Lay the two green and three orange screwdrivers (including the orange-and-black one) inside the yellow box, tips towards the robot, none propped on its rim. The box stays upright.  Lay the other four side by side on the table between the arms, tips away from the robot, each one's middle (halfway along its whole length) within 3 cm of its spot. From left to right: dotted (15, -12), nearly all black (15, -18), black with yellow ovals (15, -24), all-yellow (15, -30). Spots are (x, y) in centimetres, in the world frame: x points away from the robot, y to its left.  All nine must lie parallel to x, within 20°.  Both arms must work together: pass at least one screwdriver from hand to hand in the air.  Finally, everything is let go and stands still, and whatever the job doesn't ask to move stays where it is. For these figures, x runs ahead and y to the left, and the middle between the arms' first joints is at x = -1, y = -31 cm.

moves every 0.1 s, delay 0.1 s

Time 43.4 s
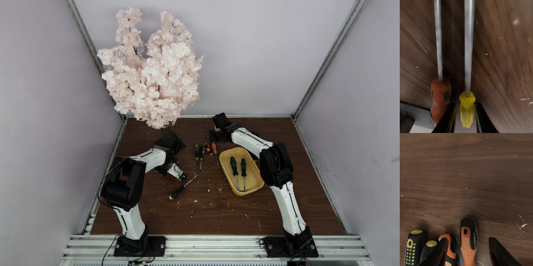C551 R520708412480583552598516512049 L455720368487596526445515418024

R495507506
R495505506
R495503506503500500500
R495503506503500500500
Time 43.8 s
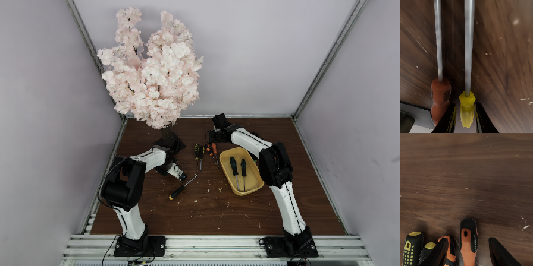C551 R519709412480583552598516512049 L455720368487596526445515418024

R495503506503500500500
R496503505
R497501504
R499498503
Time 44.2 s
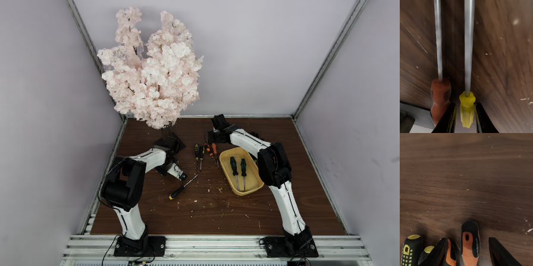C551 R519710413481582553598515512049 L455720368487596526445515418024

R499496503
R499495502
R500496501
R500496501
